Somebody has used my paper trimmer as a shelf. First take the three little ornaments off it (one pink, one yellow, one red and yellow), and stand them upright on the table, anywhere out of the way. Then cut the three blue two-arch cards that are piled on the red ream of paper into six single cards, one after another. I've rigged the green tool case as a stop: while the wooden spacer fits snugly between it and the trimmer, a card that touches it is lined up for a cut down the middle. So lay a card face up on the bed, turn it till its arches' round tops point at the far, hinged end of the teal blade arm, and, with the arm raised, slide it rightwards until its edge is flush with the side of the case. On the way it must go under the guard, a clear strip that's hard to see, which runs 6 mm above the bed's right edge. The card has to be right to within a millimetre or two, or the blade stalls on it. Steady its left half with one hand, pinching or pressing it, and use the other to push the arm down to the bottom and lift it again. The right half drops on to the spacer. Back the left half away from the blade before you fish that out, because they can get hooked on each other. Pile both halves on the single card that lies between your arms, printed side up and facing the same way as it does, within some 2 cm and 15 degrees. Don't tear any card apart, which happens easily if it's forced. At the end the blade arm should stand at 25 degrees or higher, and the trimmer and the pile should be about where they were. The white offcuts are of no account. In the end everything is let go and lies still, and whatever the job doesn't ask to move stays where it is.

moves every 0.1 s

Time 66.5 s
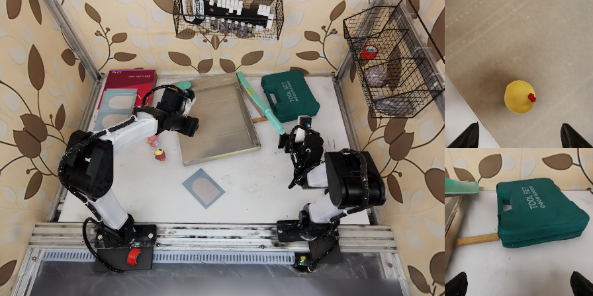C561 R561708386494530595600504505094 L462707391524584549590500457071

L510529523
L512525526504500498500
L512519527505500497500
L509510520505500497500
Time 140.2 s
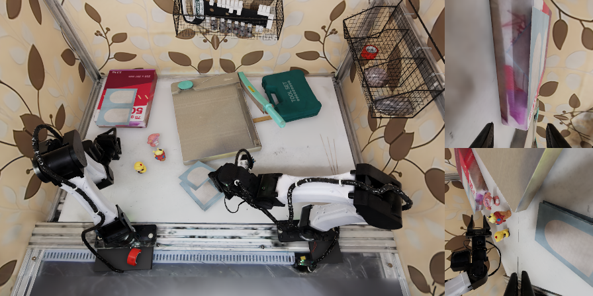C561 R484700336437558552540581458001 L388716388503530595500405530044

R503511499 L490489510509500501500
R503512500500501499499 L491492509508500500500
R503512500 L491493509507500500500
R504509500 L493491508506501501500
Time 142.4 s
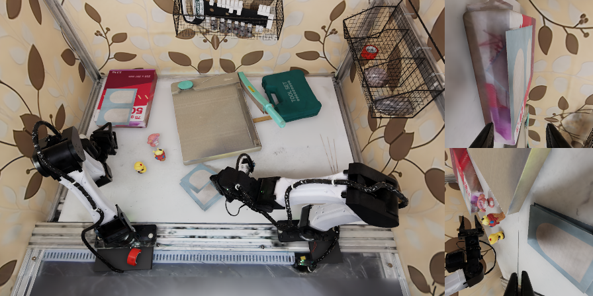C561 R485706335438558553540581457001 L384713393502521598501402521044

R494523497 L501507513
R496522495500498501514 L503509512
R499520492500498502507 L503508511
R502520491 L502509510498498498500
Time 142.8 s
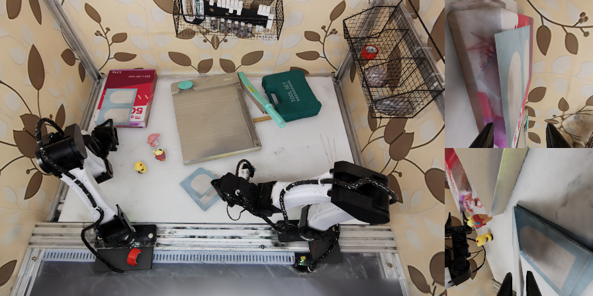C561 R486714333438560551542580458008 L384713397503520598502402520044

R503519493 L502510510497498498500
R502519495 L501510509497498498500
R502519496 L501508508498498498500
R502522496 L501508506497499498500
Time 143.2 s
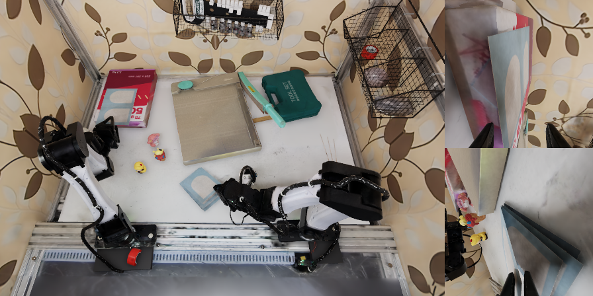C561 R488719331437558552540582458006 L384714400502520598502402520044

R504526495 L501509504497499498500
R504522496499500499512 L502508502497499498460
R504517496498500497511 L502508501497499498460
R502510497498500498507 L503509500497499498476
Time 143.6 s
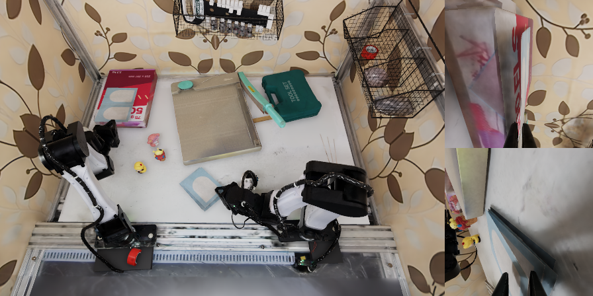C561 R489724330438558552541581458017 L384714401502520598502402519002

R498503498 L502509500497499498500
R498503499 L502509500497499498500
R498503499 L502507500497500498500
R498502499 L501504500
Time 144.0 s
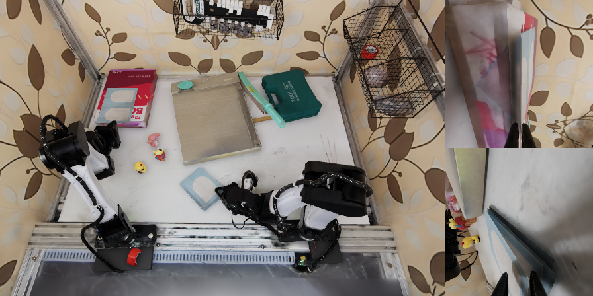C561 R489725330438558552540581458018 L384716401501522598500402522001

R500501497496499496500 L500487500
R502499495493499493500 L501471500
R503498494491499492500 L501464499
R505495492489499491500 L503454499
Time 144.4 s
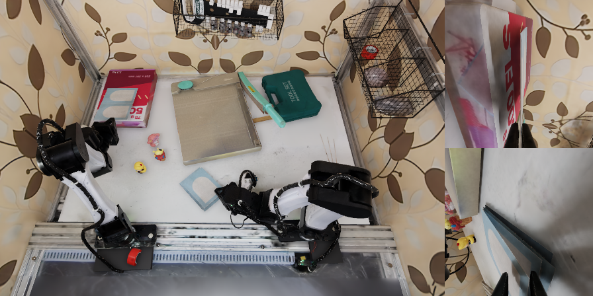C561 R489724329440563549544577454018 L384709401501522598500402522001

R510497491487499488500 L504455499500502500499
R511499490487499487500 L505462499
R516490492488498485527 L517467499499509501499
R520481492488498483527 L531475499499516501499
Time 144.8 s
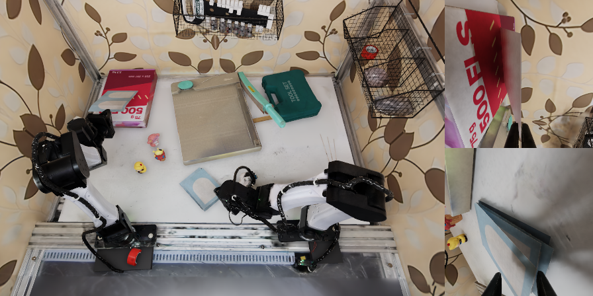C561 R490721327446573542551568448037 L386697402504522597500402522001

R519482494491498486515 L531484499499516501499
R522478499493495485500 L535485499500519502499
R527479503495493481500 L538485499501521503499
R524481504497493483500 L533484499502519504499
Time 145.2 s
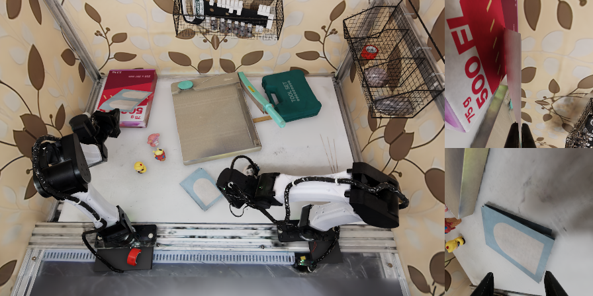C561 R493712329453580538558560445045 L396697402520525595502403526001

R521475509500489484500 L536483498503521505499
R523477514502487483500 L537484498503522505499
R521480514502488485500 L533484497504519504499
R519475516503486485500 L536484497504520504499
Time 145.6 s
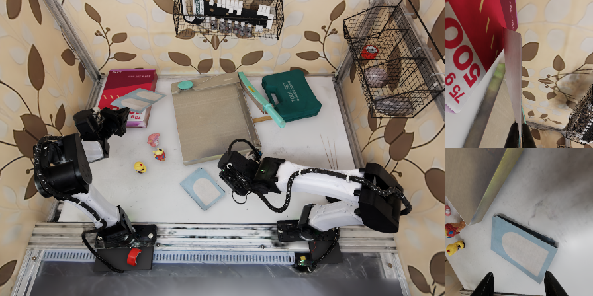C561 R497704335460584537568554450045 L406696402536527589508404526001

R520474516504484484500 L538486495503522504499
R518476514503486486500 L533485496504520504499
R519476516503485485500 L535485496504521504499
R521478516502484483500 L537489494503522503499
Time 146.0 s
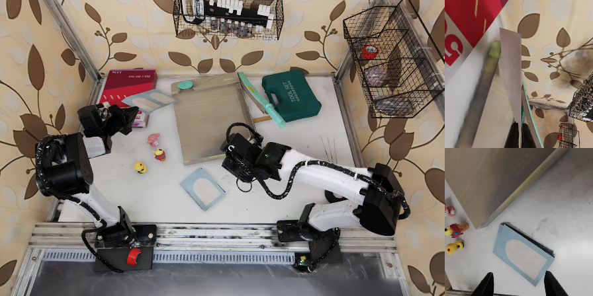C561 R501696342465586538578549461045 L415695402551527581514404524001

R518480514502486485500 L533490494503519503499
R519477515502486485500 L535493494503520503499
R521476515502485484500 L536497493502521502499
R519478514502486486500 L532497494502520502499
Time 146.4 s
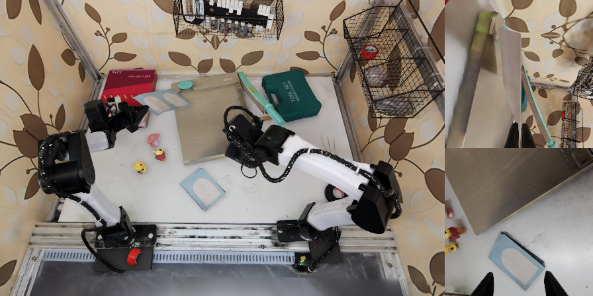C561 R505687350471587539586541471045 L426693401565528571519404520001

R521476516502486486500 L535499493501521502499
R523475516502484485500 L536501492501522502499
R520478514501486486500 L533501493501520501499
R521476516502485486500 L535503492500521500499
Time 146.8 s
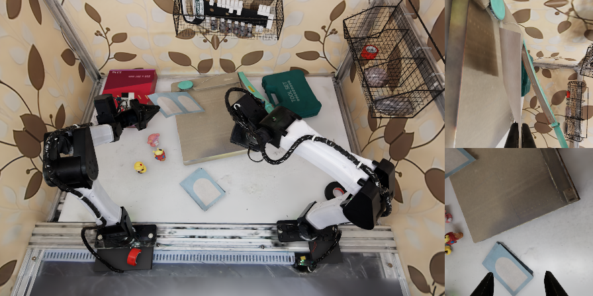C561 R509679357477588541593533482045 L436694401576529558524404517001

R522476515502485484500 L536505491500521500499
R520478513501486486500 L532503492501519500499
R523476516502486486500 L536505491501521500499
R526475517502485484500 L538506491501522500499
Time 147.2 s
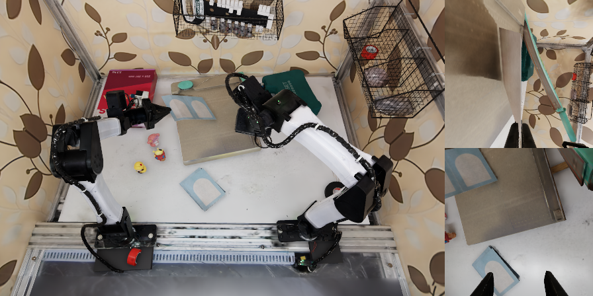C561 R513671364481589542597524494045 L447696400585531543527405514001

R523479514502487486500 L532505493501519499499
R523480514502487485500 L533511491500518501499
R525483512501486484500 L532517492499517503499
R523484512501487485500 L528516494499515503499
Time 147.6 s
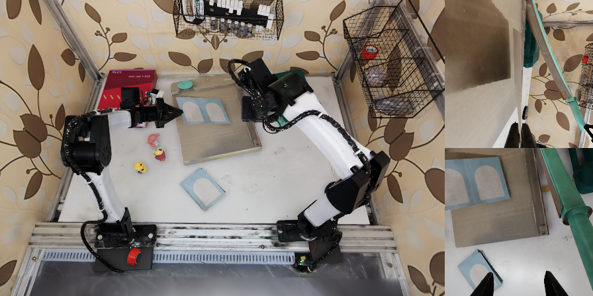C561 R518664371486589544599513505045 L457701400590534528532406510001

R526488511501487485500 L524520494498511505499
R526493507500487485500 L516522494498507507499
R525495506499488486500 L512522497498504508499
R519496503499491489500 L507516498499502506499
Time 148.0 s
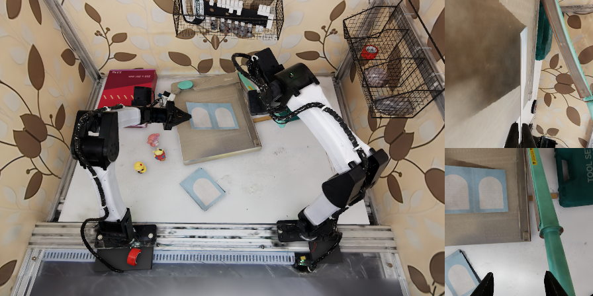C561 R524662374492589545599502515045 L464708399589540520539408511001

R516500500498492491500 L505514499500501506499
R515503498498493492500 L503512500500501505499
R515505499498493492500 L504512501500501505499
R515506498498494493500 L504512501500501505499
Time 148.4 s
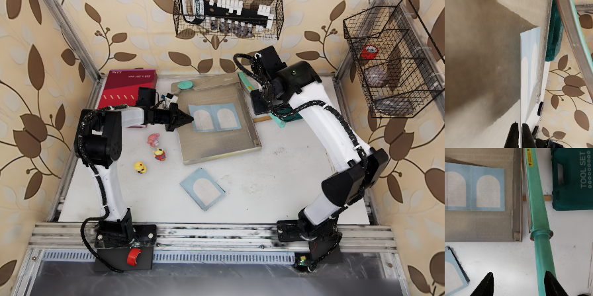C561 R527662375494590544598496521045 L465711399587545520544411512001

R514507497498495493500 L504510500500501504499
R513506497498495494500 L504509500500501504499
R513504498499496495500 L504508501500501504499
R513503498499496495500 L503508501500502504499
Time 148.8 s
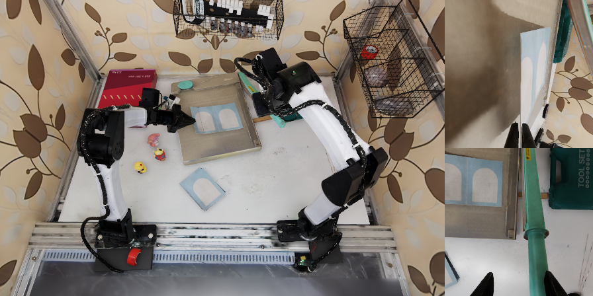C561 R529665375497591542596492525045 L466714400585549520547413513001

R511501498500497496500 L502505500501502502499
R508499497500498498500 L500503499
R507497497 L500502498
R506497497 L500502498
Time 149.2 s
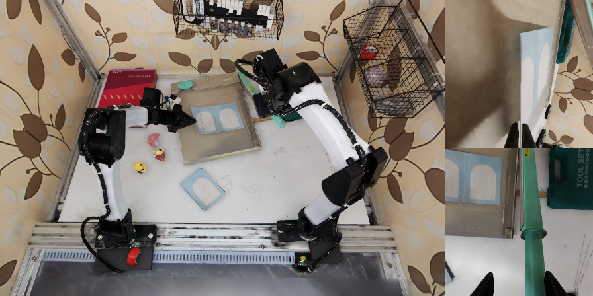C561 R530666376498591542596490527045 L467715400584550520549413512001

R506497497 L500502498
R506497497 L500501498
R505497497 L500501498
R504497497 L500501498
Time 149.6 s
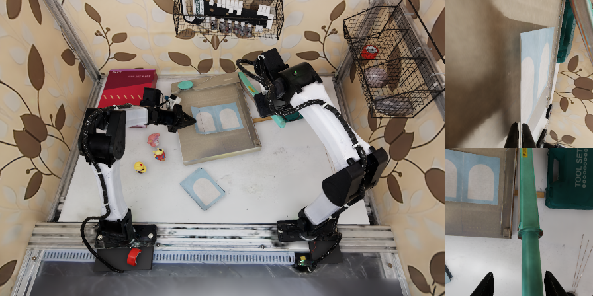C561 R531665376498591542596489527045 L467715400584550519549413511001

R502497497 L500501498
R501499497
R501501498
R500501498
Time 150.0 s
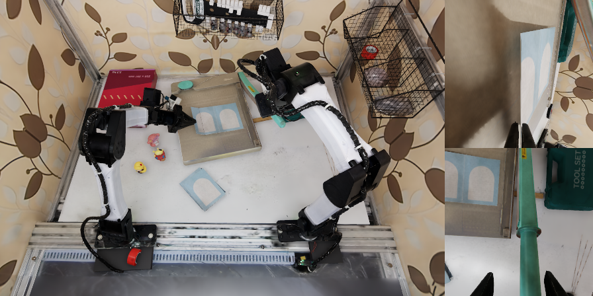C561 R531664375498590543596489527045 L467716400584550519549414511001

R500501498
hold
hold
hold
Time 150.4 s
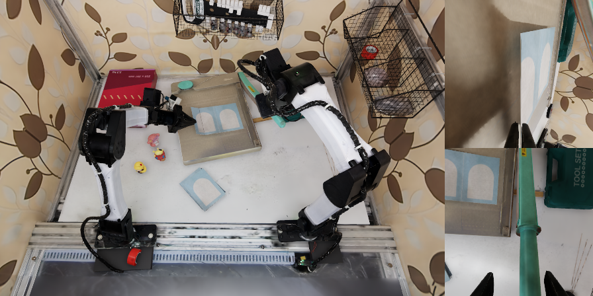C561 R532665375498591542596489527045 L467716400584550519549414511001

hold
hold
hold
R503507503496501500500 L504502502
R506515506492502501500 L509504505
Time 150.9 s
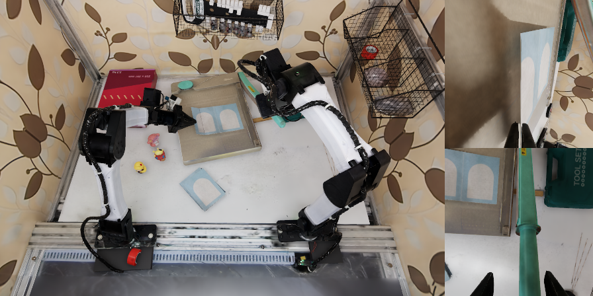C561 R532665375499591541596490527045 L467716399585550518549413511001

R508521508489503501500 L514504507
R505526510487502500500 L518502510501500501499
R500526508488500500500 L520498512503499501499
R498522507490499500500 L520499513503498501499
